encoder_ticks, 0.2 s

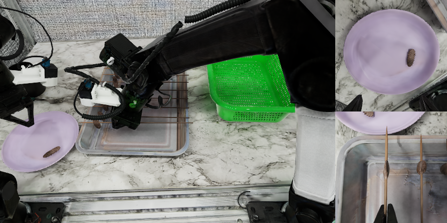R joints 56 111 78 -30 -20 -27, 213 105 72, -3 53 -85, 100 -3 -5, 2. L joints 4 76 61 -76 -1 49, 204 319 129, -1 0 -100, -71 -70 1, 67. Camera -124 -39 500, 66 2 -75, 0 -100 -2
2681,3310,2933,1712,1824,1737,2,2088,2914,2746,1180,2038,2605,67

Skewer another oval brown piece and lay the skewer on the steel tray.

2681,3327,2917,1760,1843,1734,0,2090,2915,2746,1178,2038,2609,68
